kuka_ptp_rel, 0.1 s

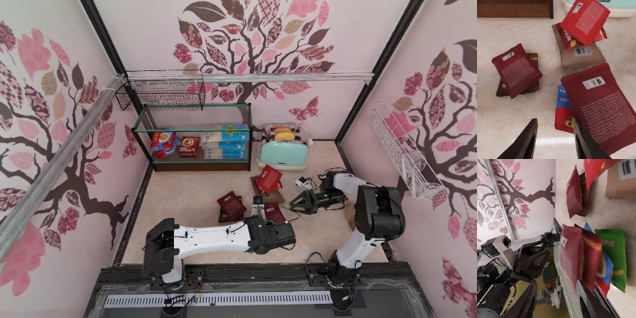R joints -4 101 59 -88 -73 -41, 222 -160 160, -12 97 -23, 2 -23 -97, 47. L joints -79 96 77 -60 -40 -74, 165 -8 159, 66 -3 -75, -3 -100 2, 42. Camera -123 61 883, 64 0 -77, -2 -100 -1

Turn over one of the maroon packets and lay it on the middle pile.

R: PTP_REL {A1 -0.53, A2 1.01, A3 -1.70, A4 3.16, A5 0.33, A6 -0.55}
R: GRIP(46.9)
L: PTP_REL {A1 0.10, A2 0.13, A3 0.21, A4 0.03, A5 0.02, A6 0.13}
L: GRIP(0.0)
